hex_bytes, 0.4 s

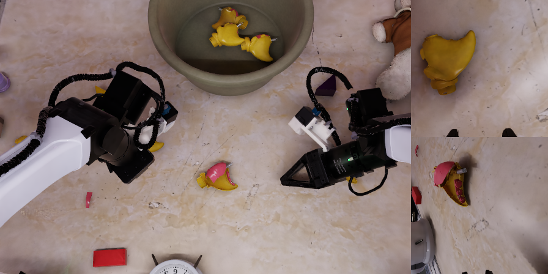R 126 801 249, -81 58 -12, 52 79 32, 14. L -167 773 283, 5 99 16, 66 9 -74, 35. Camera 850, -4 92 39, 100 4 0

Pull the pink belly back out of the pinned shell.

800800800800800800DA69065AA92E7A57566BF9FE
